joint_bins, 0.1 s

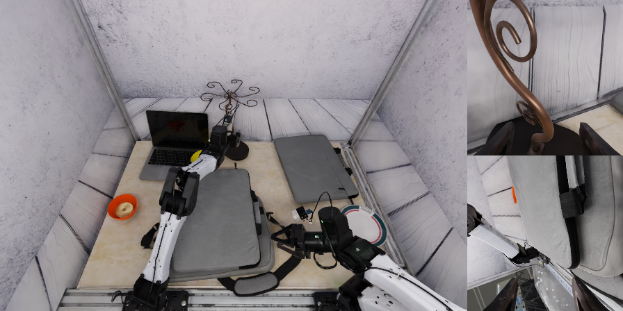R joints 32 45 22 -15 -41 66, 151 -84 153, 18 87 -46, -11 -44 -89, 53. L joints -20 146 116 18 0 0, 676 68 149, 92 -32 -21, -33 -94 0, 64. Camera -128 63 876, 66 0 -75, 0 -100 1

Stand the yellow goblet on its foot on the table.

128 128 128 128 128 128 149 128 131 133 126 128 128 168
